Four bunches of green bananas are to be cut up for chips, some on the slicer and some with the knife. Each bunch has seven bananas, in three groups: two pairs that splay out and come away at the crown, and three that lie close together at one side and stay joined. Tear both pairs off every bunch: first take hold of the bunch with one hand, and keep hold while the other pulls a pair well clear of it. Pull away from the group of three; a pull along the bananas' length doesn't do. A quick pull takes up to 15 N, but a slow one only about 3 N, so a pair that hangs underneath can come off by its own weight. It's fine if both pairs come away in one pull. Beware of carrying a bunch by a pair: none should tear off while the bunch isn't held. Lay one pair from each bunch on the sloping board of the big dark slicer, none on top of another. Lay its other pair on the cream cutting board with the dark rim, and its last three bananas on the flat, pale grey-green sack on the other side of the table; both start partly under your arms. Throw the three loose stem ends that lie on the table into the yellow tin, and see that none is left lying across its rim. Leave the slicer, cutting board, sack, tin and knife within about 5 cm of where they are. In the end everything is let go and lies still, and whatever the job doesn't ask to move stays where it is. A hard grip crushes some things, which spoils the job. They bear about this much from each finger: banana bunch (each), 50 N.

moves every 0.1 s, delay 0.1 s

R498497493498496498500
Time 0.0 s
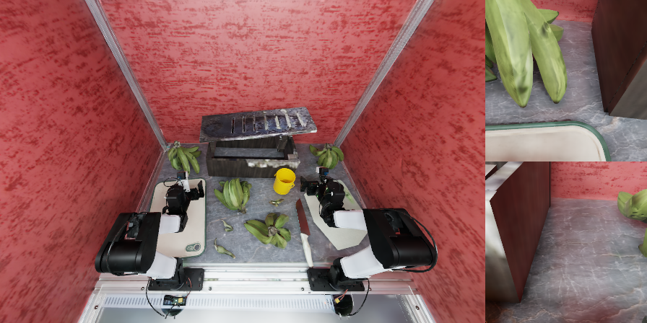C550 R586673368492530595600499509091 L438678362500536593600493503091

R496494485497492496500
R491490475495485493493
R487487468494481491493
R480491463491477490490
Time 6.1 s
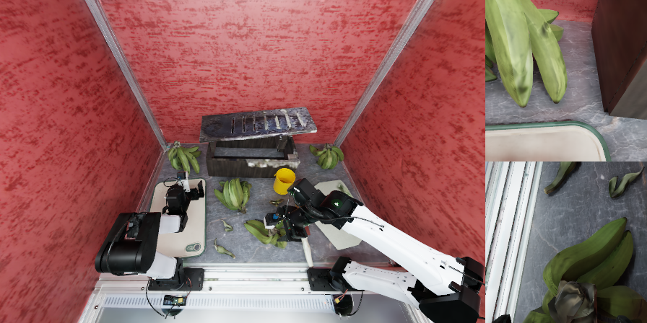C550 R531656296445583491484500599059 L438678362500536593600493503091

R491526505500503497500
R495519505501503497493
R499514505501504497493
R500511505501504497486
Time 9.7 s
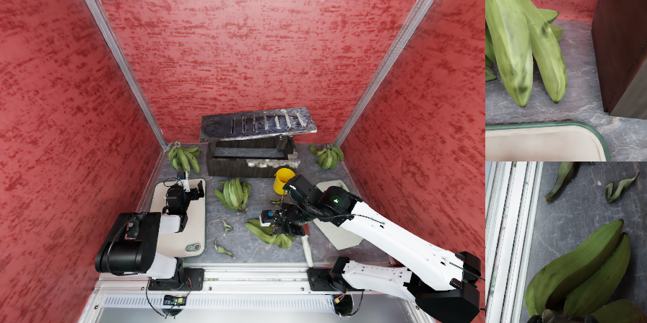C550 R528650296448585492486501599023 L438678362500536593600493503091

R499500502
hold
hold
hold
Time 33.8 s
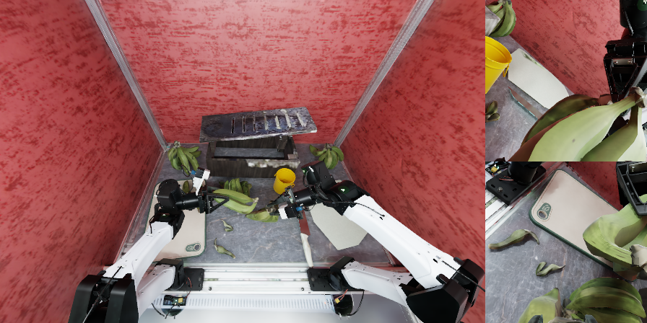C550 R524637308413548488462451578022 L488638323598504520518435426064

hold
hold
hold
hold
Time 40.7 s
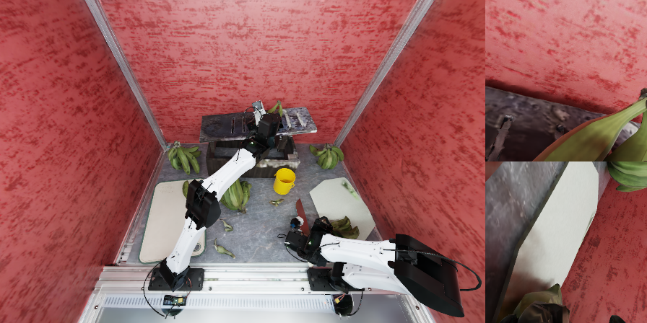C550 R590681314556539573507410542052 L525611407505511599592460500085

R498500501
R498500501
hold
hold
R498500501
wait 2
R495498497 L499498488
R493496493 L498495476
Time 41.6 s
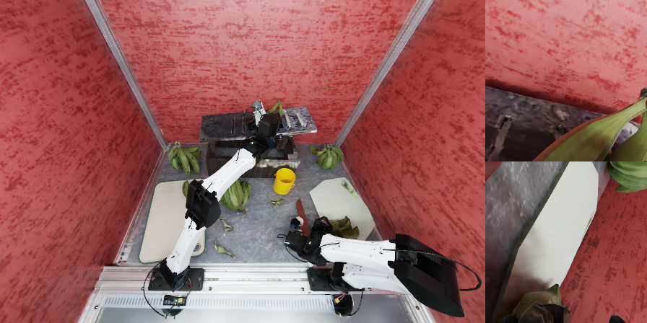C550 R590681314557538573506410543052 L525611407505511599592460500085

R490493488 L496494462499500500500
R490491484501501503500 L490485453498500499500
R491491483501503504500 L489478450498500496500
R488487477501505506500 L483481454494499494500
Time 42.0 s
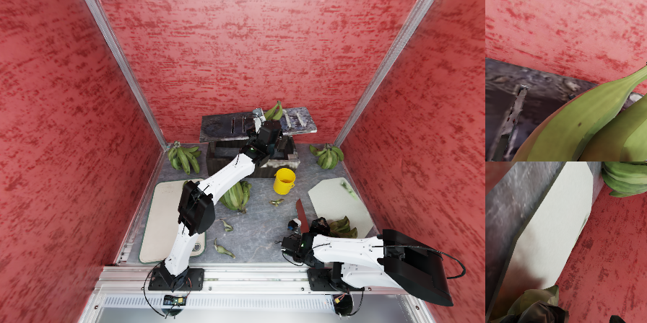C550 R586679312555537575503409542052 L524616399505516599593464501085

R484484471500505506500 L475487459489498492500
R487485473500506505500 L474494469488498493500
R486489481502508509500 L473506471485498494500
R484493490503510512500 L472515473482499495500
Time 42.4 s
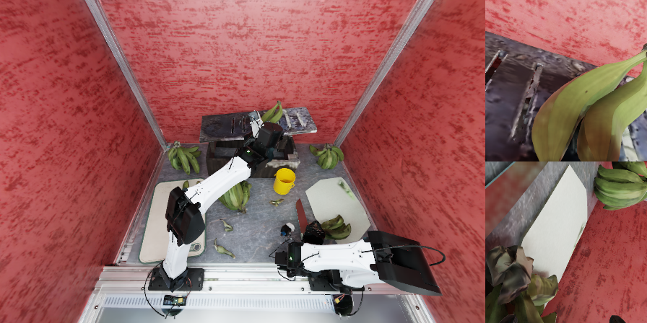C550 R576674306549539578507409540052 L521614388505524597591458506085

R480495494503508513500 L473518475482499496500
R473497498503506515500 L470518475482499495500
R470499501504505515500 L469517475482499494500
R469500502504504515500 L469516475483499494500
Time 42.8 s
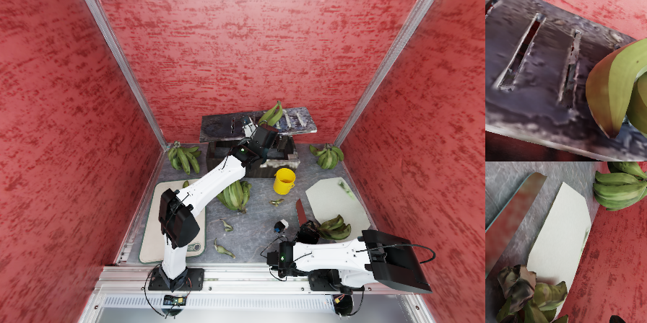C550 R567671307547541578522409535052 L514622384504541591589458515085

R465502505504504516506 L469514476483499494500
R462502507505503518506 L470516475483499494500
R459502508506502519500 L472516475483499495500
R457501509507501519508 L472517475482499495493
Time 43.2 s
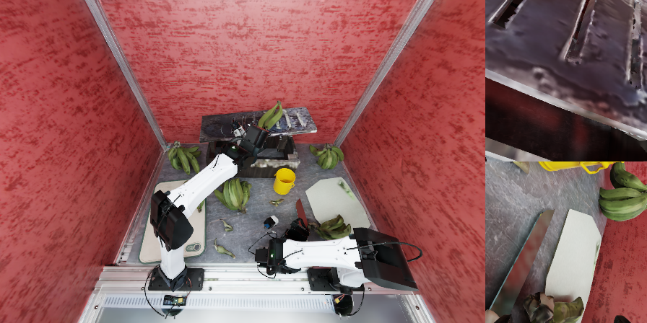C550 R557671308543544579534411531057 L507629380504554584587457524085

R457501510507502519508 L472517475482499495493
R456501511507502519500 L472518475482499494494
R455501512508502519508 L471518474482499494492
R455501512508502520508 L473516474483499494493
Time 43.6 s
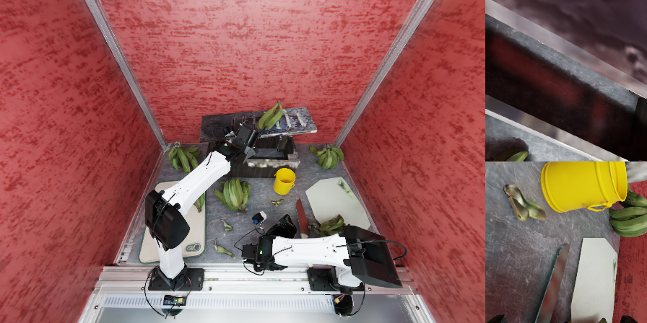C550 R543670312536545582548416526065 L499637377504569573585459534078

R454500513508501520500 L474515474483499495500
R454500513508501520508 L475515473483499495494
R453500513508502520508 L475517473482499495494
R452500513508502520500 L474517473482499495500
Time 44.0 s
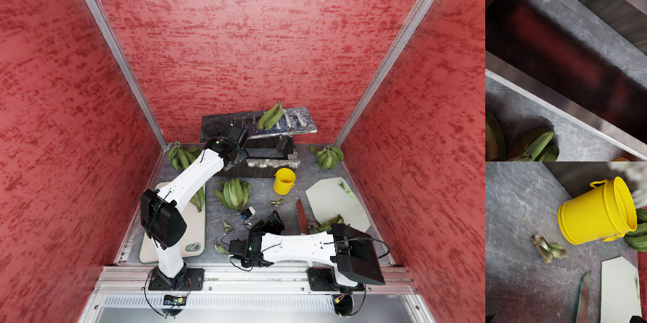C550 R527669316528544585563425519078 L491646373505581558582463545068

R452500513508502521508 L474517473482498495493
R453500513508501521508 L475518472482498495493
R454499513508501521500 L477520472482499495500
R453500513508502522500 L478522472481499495494
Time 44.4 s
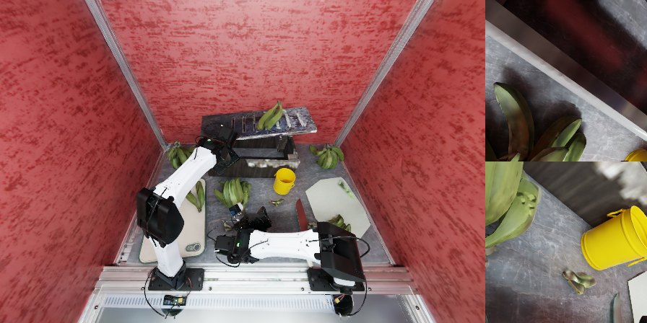C550 R513669320521542588575435514087 L483653369507590544578468554060

R451499514508502522500 L478523473480499495494
R453500513508502521500 L480523474481499495500
R454499514509502522500 L479531474478500496500
R456500514509502522500 L479536473476501496500
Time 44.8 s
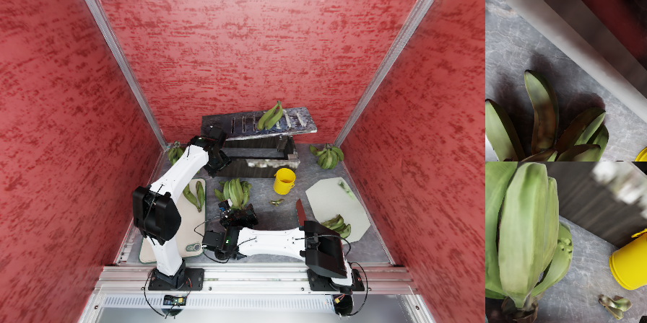C550 R499668324515539591585448509087 L475659366511595530574472561054

R463500512507502520500 L483533475478501497500
R469500511506502518500 L486528475479501497500
R474500510505502516500 L490522476482502496500
R477500509505501515500 L491519477483502496500
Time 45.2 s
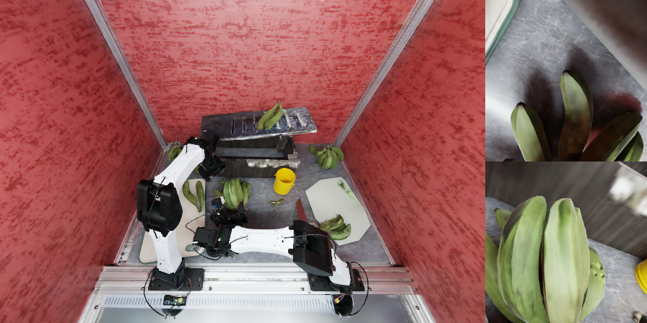C550 R490668327511535593591458505087 L469668363513598515571481567054

R480502507504501514500 L491515480486501497500
R485502504503501511500 L495508483489501498500
R488503502502500508500 L497505484491502498500
R491503501501500506500 L498504485491502498500
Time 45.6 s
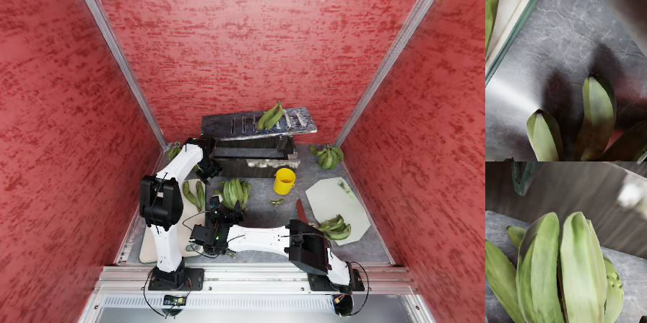C550 R486667329509532594594467502087 L466674361516599503571487570054

R493503501501500505500 L497504486491501498500
R493503501500500505500 L495505487491501498500
R493503501500500505500 L495505486491501498500
R494503500500500504500 L496504486491501498500
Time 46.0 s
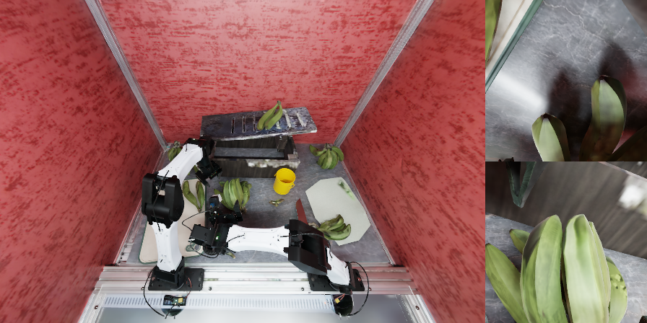C550 R485667329509532594595468502087 L466676360517599499570489570054

R496503500500500503500 L498501487493501498500
R497501500 L500498488494501499500
R498500499 L500496488495501499500
R499500499 L500496488496501499500
